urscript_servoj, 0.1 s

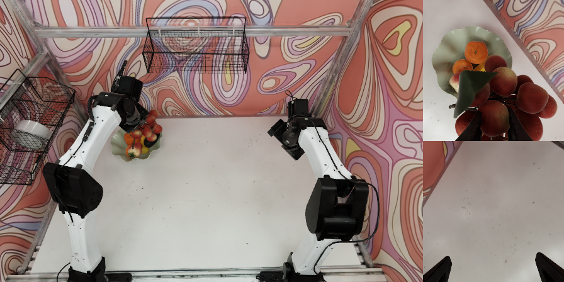R joints -2 100 88 -49 0 45, 437 -325 179, 48 -2 -88, -65 -68 -34, 95. L joints -14 120 126 -66 -15 -60, 507 226 229, 52 14 -84, 68 -66 31, 27. Camera -114 -57 883, 63 0 -78, -1 -100 -1
servoj([-0.0354, 1.7512, 1.5400, -0.8505, 0.0014, 0.7818]) # right
rq_move(2) # right
servoj([-0.2446, 2.0931, 2.1974, -1.1474, -0.2644, -1.0455]) # left
rq_move(183) # left

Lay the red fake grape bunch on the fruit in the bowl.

servoj([-0.1227, 2.1498, 2.2582, -1.1233, -0.1685, -1.0009]) # left
rq_move(255) # left
